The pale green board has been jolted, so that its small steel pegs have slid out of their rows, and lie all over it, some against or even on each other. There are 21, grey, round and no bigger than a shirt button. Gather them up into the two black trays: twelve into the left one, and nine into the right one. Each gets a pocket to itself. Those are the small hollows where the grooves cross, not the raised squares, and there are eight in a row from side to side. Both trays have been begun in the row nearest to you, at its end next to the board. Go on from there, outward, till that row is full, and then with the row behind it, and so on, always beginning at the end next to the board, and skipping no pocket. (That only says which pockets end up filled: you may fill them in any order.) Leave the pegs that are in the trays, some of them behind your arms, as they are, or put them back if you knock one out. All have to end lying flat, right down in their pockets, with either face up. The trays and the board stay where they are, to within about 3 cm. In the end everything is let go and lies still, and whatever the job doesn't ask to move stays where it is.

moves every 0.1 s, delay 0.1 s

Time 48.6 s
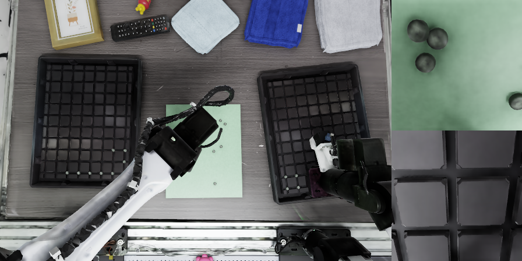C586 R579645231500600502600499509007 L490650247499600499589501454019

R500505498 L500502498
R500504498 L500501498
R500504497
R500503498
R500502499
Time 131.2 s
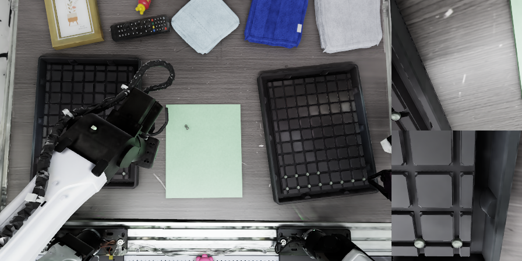C586 R619637229499600499599501510029 L464636248498600495596501473007

R500497502 L415491490505496499494
R500498500 L414493488504497499494
L415493487504498500494
L415494486503499500494
L421494485502501501494
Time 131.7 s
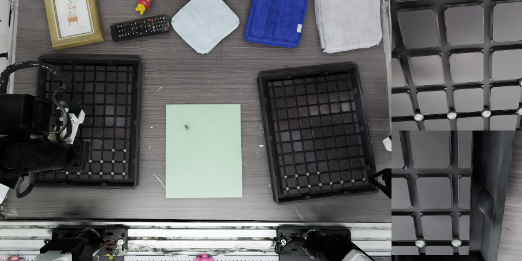C586 R619636230499600499600501510029 L427635245501600497600499492007

L426495485502501501494
L443498489502502501494
L456501494502502501494
L475506500503503501494
L487508503504503501494
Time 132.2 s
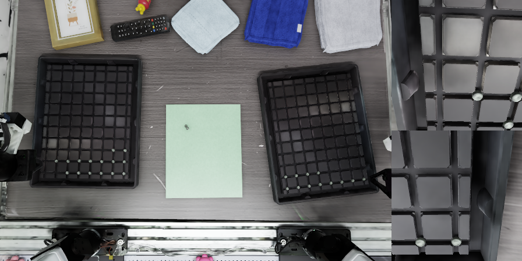C586 R619636230499600499600501510029 L401637239501600496600499502007

L494508504504503501494
L497509501503503501494
L499506500502502500494
hold
hold
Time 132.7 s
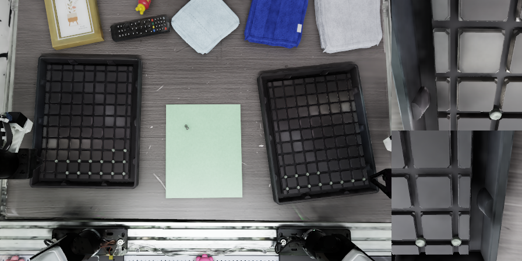C586 R619636230499600499600501510029 L399640240500600497600500500007

L500498499
L500498498
L501498498
L501497499
L501496500
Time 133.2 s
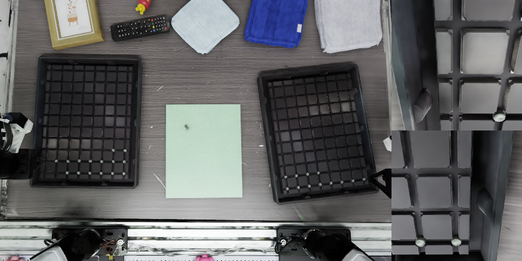C586 R619636230499600500600501510029 L399641240500600497600500499007

L501496501
L501497500
hold
hold
hold
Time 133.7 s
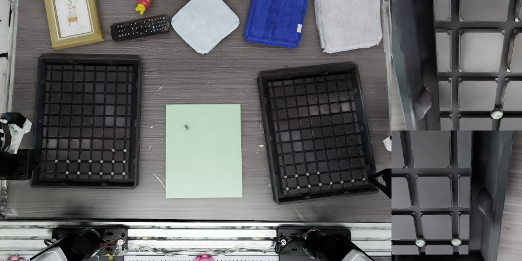C586 R619636230499600500600501510029 L399640240500600499600500499007

hold
L500504500
L499508500
L498512500
L497514501
L497513503
L497513504
L497512504
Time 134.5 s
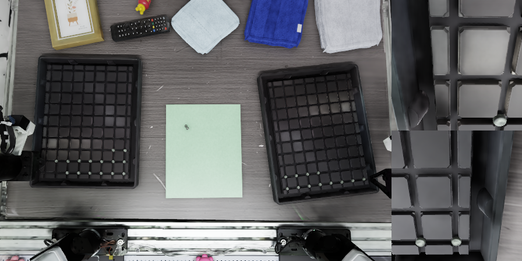C586 R619636230499600500600501510029 L399643239500600499600500499007

L498511503
L498509502
L498508502
L499508502
L499508501
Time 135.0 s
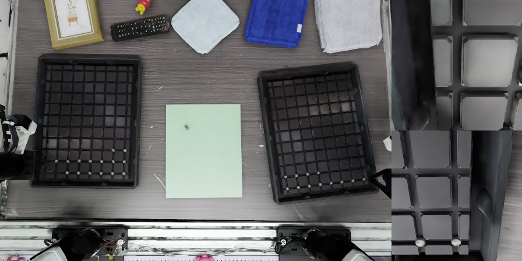C586 R619636230499600500600501510029 L398645240500600500600500499007

L499507501
L499506501
L499505501
L499505501
L499504501
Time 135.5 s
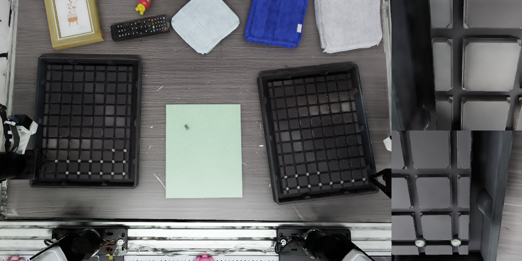C586 R619636230499600500600501510029 L398646240500600499600500499007

L499502501
hold
hold
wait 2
L500500500500500500514
L500500500500500500514
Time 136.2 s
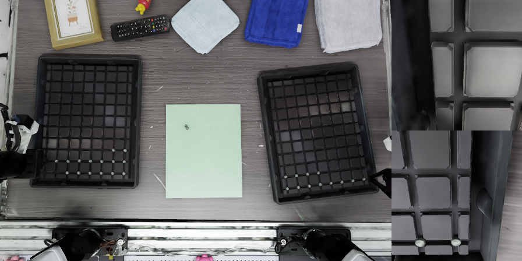C586 R619636230499600500600501510029 L398647240500600499600499499008

L500500500500500500511
hold
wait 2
L500495500
L500491500
L501482501
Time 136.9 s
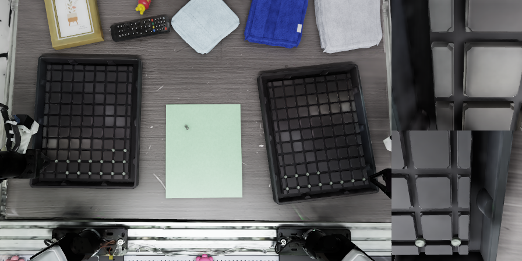C586 R619636230499600500600501510029 L398646240501600499600499499019

L501474502
L511471504501496501500
L522472505501493501500
L543479507500489500500
L558486510500486500500
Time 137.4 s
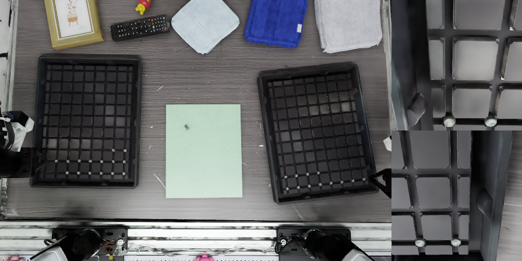C586 R619636230499600500600501510029 L402640242500600499600500501019

L570491513500482500500
L576494513500479500500
L578496512500476500500
L577497513500474501500
L576496517500473501500
